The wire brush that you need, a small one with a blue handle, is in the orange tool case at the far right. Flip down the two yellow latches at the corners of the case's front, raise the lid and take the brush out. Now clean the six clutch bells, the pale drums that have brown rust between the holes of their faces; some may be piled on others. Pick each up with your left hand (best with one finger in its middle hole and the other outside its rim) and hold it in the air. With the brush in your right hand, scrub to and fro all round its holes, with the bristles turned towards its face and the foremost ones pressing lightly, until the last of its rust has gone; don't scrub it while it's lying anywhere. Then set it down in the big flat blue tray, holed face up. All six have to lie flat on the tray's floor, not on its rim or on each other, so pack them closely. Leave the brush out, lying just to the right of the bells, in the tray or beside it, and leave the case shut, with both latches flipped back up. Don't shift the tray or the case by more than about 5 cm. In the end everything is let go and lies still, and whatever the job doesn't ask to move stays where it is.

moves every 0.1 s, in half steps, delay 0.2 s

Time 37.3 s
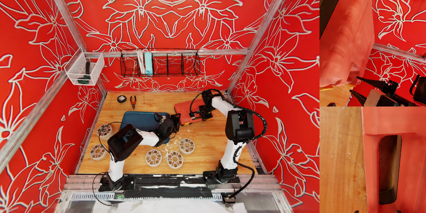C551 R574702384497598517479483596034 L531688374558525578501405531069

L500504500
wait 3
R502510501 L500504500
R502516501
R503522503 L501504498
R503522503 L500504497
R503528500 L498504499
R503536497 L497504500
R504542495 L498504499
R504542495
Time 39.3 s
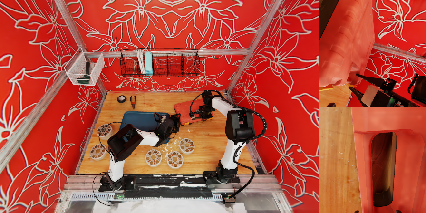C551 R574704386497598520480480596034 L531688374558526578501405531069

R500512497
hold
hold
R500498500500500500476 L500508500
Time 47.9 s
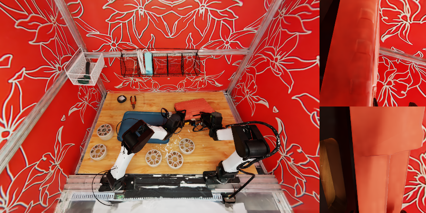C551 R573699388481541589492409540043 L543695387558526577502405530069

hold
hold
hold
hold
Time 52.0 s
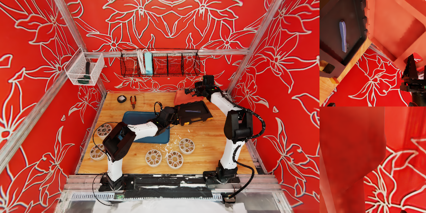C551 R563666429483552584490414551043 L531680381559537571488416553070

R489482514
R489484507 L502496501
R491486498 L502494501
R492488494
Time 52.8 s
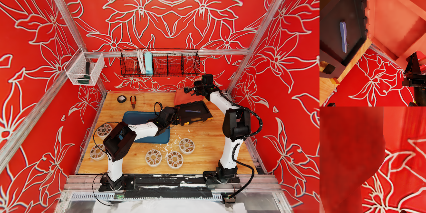C551 R562666432482549585490413548043 L531681382559537571488416553070

R492490488
R493490486
R493490486
R493490489
R494490492
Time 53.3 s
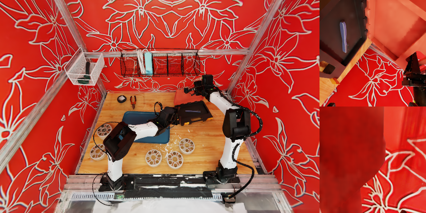C551 R562666432483549585490413548043 L531681382559537571488416553070

R494490492
R495490493
R494490495
R494490495
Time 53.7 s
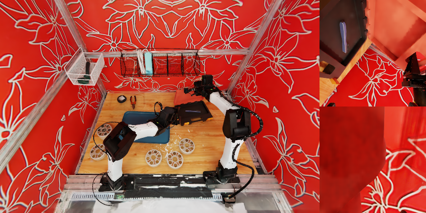C551 R562666431484550585490413549043 L531681382559537571488416553070

R497490497
R497490500
R499490502
R500490503
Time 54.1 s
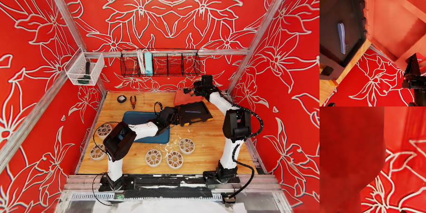C551 R562666430483551585489414550043 L531681382559537571488416553070

R500490503
R499490502
R499490502
R500492503
R500492503
R500492503
R499492502
R499492502
R500492503
R500492503
R500496500
R503500497
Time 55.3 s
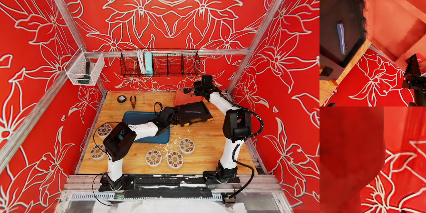C551 R562666430483551584489414550043 L531681382559537571488416553070

hold
hold
R504500501
R506500502
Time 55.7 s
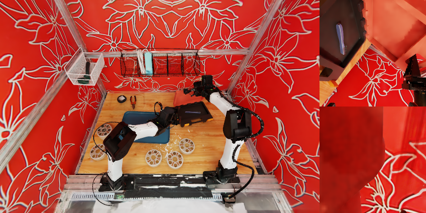C551 R561666430482551584489414550043 L531681382559537571488416553070

R505500504
R505500504
R505500504
R506502505
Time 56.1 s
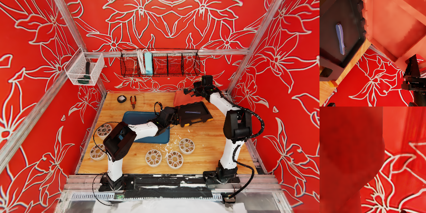C551 R561666429481550584489414549043 L531681382559537571488416553070

R506502505
R505504504
R505504504
R505504504
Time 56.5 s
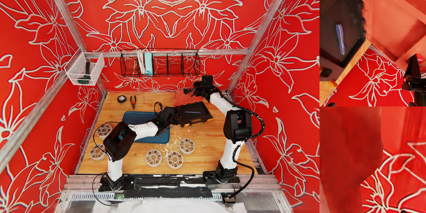C551 R561665429481550585490413549043 L531681382559537571488416553070

R505504504
R503504503
R502504501
R502504501
R502504501
R502506501
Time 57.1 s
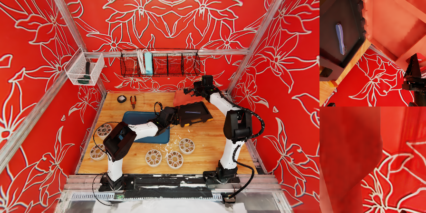C551 R561665430482549585490413548043 L531681382559537571488416553070

R502506501
R500506500
R500506500
R500506500
R500506500
R500506500
R500506500
R499504507
R496504515
R495504522
R493504528
R493506528
R492506525
R494508516
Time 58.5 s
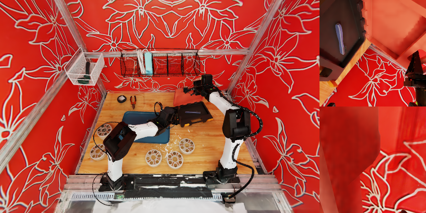C551 R561664432482548586490412547043 L531681382559537572488416553070

R496512507
R496516502
R497516495
R499516489
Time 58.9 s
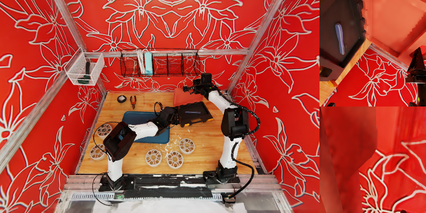C551 R561664435482547586490412546043 L531681382559537571488416553070

R499516486
R499516486
R499510486
R499502489
R497502487
R497502487
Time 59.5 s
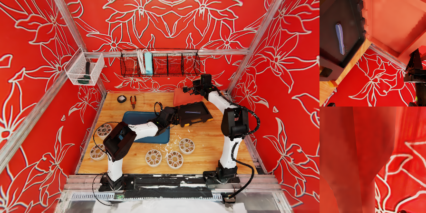C551 R561666434483548586490412547043 L531681382559537571488416553070

R499502489
R499502489
R498502490
R498504493
R499506494
R498506496
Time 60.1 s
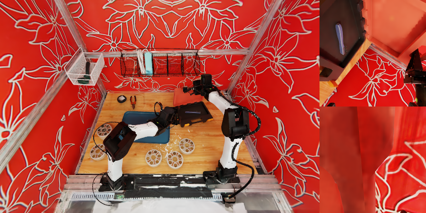C551 R561665433483548586490412547043 L531681382559537571488416553070

R498506499
hold
hold
R500498490 L472500490497510503470
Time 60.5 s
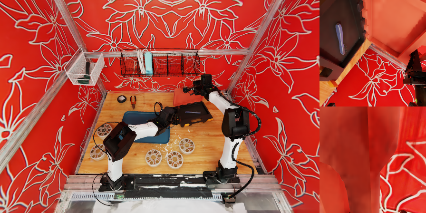C551 R561666433483549585490413548043 L531681382559537571488416553070

R502494481 L444498480496520507470
R502494481 L445498473495520509483
R506488477 L429492470497524510500
R509482471 L430490463498530512500
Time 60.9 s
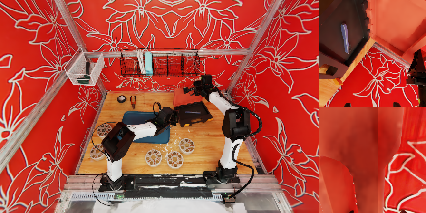C551 R561666431483550585490413549043 L526682380561540568493417555041

R508484475 L441502462497528510500
R512474463 L434504461495530512500
R515470450 L433506455494536513500
R516480456 L443508456493530512500
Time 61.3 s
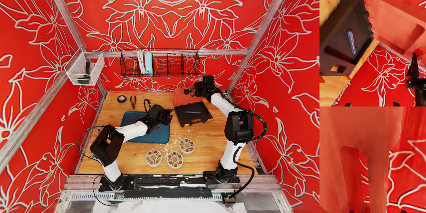C551 R562663426483550585490413549043 L517679378566543562502417556041

R501492449501506508500 L445506457494530511500
R486510445499510517500 L451510452494530511500
R479530431495514525500 L444514449493532512500
R477514452499512523500 L452512461494524508500
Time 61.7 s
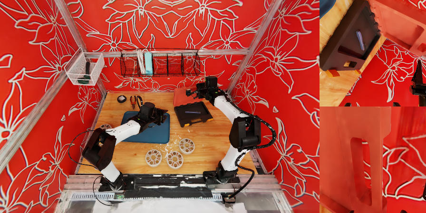C551 R563662416483551585493414550043 L508678375570547553513418556041

R487492484498530553500 L444510454492528509500
R497478510495548581500 L435510447491534511500
R503482515495546576500 L441510452492530509500
R501486514489552589500 L437502448494532511500
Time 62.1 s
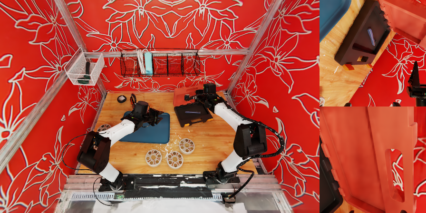C551 R560665408482552583515418555043 L499679372572553544523421557041

R501490511484558601500 L438498443494536511500
R501490511488550586500 L450492451495532506500
R500490510485554594489 L440486453496532505500
R501490511484560604489 L436488445495536506500
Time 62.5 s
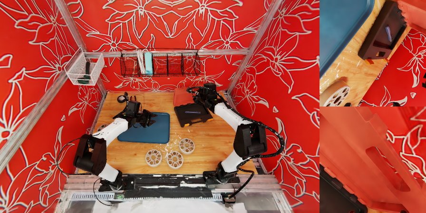C551 R560664408483552584555434552043 L489681368573559535533425557041

R500490510487550588493 L445488450496532505500
R500490510486554595500 L441492446493532505500
R500490510484558604500 L440500438489538507500
R500490510487550588500 L449502445489532504500
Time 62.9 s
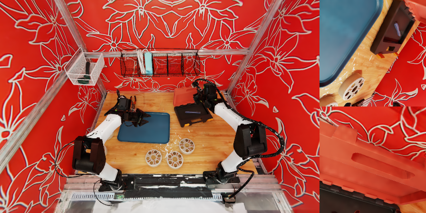C551 R560664408483552583588470537033 L479678366573562527543426552041

R500490510485556597500 L469506456489522501500
R500490510482562610500 L496508458490516497500
R500490510479572626500 L504504470489510494500
R500490510477576634500 L507500479492508494500
